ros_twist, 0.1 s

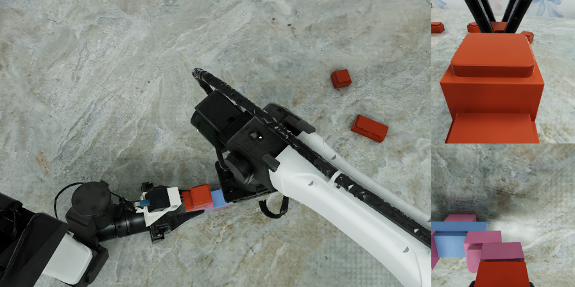R 275 -57 98, 0 0 -100, 24 -97 0, 31. L 253 37 46, 21 -96 -21, -98 -22 2, 31. Camera 152 2 742, 29 -1 -96, -4 -100 0

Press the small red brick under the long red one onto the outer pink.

right_twist: {linear: {x: 0.002, y: 0.000, z: -0.004}, angular: {x: 0.01, y: 0.02, z: -0.02}}
right_gripper: {position: 0.000}
left_twist: {linear: {x: 0.000, y: 0.000, z: 0.000}, angular: {x: 0.00, y: 0.00, z: 0.00}}
left_gripper: {position: 0.000}
